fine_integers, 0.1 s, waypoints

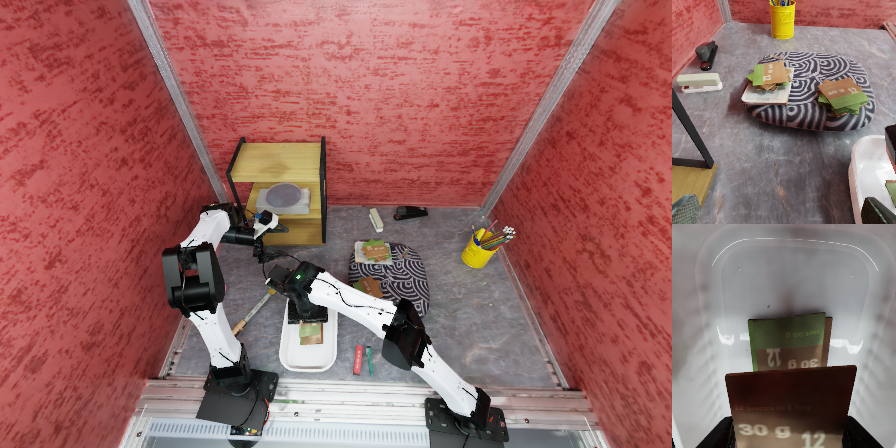R 173 139 93, 1 2 -100, 19 -98 -2, 55. L 362 249 205, 22 -91 -36, -97 -23 -1, 87. Camera -118 13 883, 64 10 -76, 14 -99 -1
17289,13882,9339,-31054,-2990,-125,5476,36230,24879,20525,16721,-13329,11565,8653

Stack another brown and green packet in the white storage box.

16895,14152,8211,-30813,-3257,152,4450,36212,24845,20534,16686,-13294,11579,8722
